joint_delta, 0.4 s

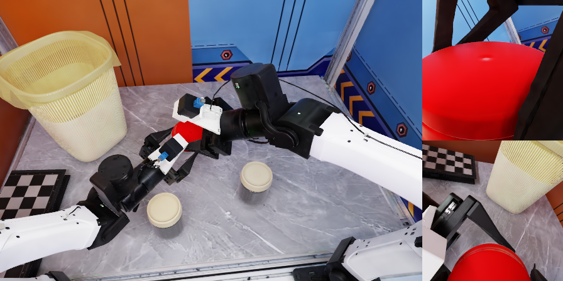R joints 42 79 70 -23 -23 -35, 267 17 281, 35 81 -48, 92 -20 33, 66. L joints -42 76 25 53 2 26, 288 31 221, 71 -70 2, -62 -64 -45, 73. Camera -108 13 714, 62 -7 -78, -11 -99 1

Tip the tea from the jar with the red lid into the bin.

R465560594370397314459 L578478550366692525460
